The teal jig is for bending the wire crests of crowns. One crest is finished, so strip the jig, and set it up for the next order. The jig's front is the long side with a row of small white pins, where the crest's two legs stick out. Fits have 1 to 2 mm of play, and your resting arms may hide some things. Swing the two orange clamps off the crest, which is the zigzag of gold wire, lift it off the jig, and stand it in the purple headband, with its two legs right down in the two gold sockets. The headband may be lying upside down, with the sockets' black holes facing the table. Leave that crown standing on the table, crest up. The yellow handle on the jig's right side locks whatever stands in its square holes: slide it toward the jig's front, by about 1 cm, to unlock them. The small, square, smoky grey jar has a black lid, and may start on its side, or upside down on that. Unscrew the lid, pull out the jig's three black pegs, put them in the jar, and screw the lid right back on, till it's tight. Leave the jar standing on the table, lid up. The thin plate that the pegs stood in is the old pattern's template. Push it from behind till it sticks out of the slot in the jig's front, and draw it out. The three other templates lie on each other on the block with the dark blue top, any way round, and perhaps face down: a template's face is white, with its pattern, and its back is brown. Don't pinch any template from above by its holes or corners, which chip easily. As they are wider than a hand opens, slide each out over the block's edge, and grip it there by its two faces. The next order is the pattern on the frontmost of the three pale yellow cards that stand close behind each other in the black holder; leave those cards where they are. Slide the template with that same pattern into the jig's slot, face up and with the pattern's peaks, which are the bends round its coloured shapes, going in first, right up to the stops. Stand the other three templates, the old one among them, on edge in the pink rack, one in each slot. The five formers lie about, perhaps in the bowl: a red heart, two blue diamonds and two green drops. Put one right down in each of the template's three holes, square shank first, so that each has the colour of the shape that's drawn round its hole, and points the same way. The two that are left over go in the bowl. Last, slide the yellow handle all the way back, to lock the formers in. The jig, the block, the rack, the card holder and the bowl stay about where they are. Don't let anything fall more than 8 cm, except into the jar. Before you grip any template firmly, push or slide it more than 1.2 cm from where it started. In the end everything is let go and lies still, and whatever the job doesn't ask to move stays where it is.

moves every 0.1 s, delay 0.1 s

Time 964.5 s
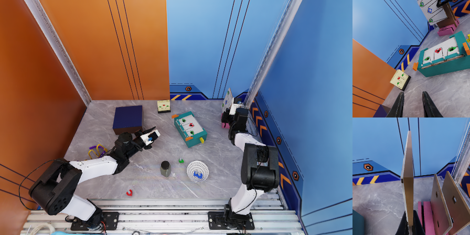C549 R578669421503527596600505496005 L474670380561519577552563443025

R514520507502505493496 L473532479479496504500
R513524507501505494496 L472535477478496504500
R512523506501505495496 L474534480480497504500
R511526505500504496496 L474535477479497504500
